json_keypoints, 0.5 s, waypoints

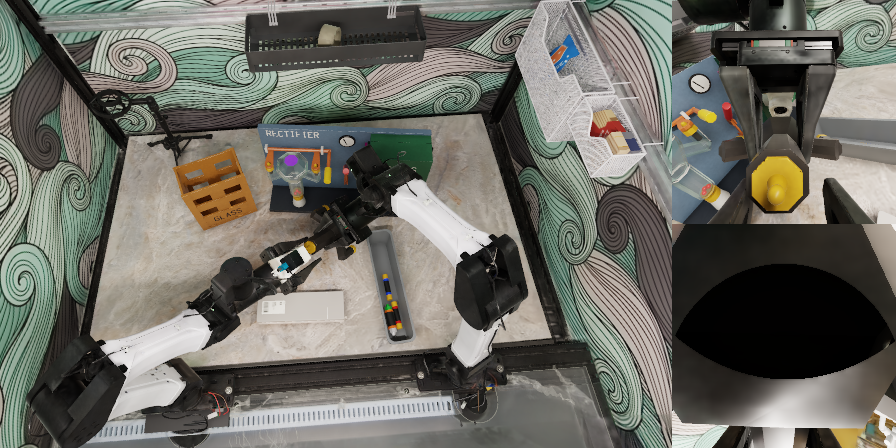R 277 -20 186, -17 73 -66, -79 -50 -35, 34. L 247 15 189, 56 -81 -18, -80 -48 -36, 49. Camera -103 -26 992, 46 -2 -89, -7 -100 -1
{"right": {"points": [298.1, -107.4, 265.1, 298.8, -6.1, 195.3, 256.1, -33.1, 176.5]}, "left": {"points": [179.3, 111.7, 210.2, 219.4, -1.6, 176.4, 274.5, 31.5, 201.1]}}

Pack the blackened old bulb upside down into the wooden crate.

{"right": {"points": [298.1, -107.4, 265.1, 294.5, -8.8, 193.4, 260.3, -30.4, 178.3]}, "left": {"points": [182.2, 107.8, 220.7, 222.9, -6.6, 191.5, 277.9, 27.6, 216.8]}}
